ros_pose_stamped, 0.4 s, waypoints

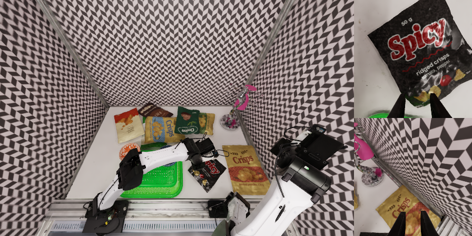R 171 -483 345, 56 -58 -59, -72 -70 0, 18. L 206 -176 73, 6 -28 -96, -98 -21 1, 32. Camera -45 -55 793, 64 1 -77, 0 -100 -1
right_pose: {position: {x: 0.1707, y: -0.4829, z: 0.3452}, orientation: {x: 0.820, y: -0.346, z: 0.419, w: 0.177}}
right_gripper: {position: 0.0182}
left_pose: {position: {x: 0.2058, y: -0.1759, z: 0.0725}, orientation: {x: 0.770, y: -0.621, z: 0.112, w: 0.094}}
left_gripper: {position: 0.0324}

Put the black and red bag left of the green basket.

right_pose: {position: {x: 0.1708, y: -0.4827, z: 0.3454}, orientation: {x: 0.820, y: -0.346, z: 0.419, w: 0.177}}
right_gripper: {position: 0.0181}
left_pose: {position: {x: 0.2037, y: -0.1763, z: 0.0700}, orientation: {x: 0.768, y: -0.623, z: 0.110, w: 0.095}}
left_gripper: {position: 0.0349}
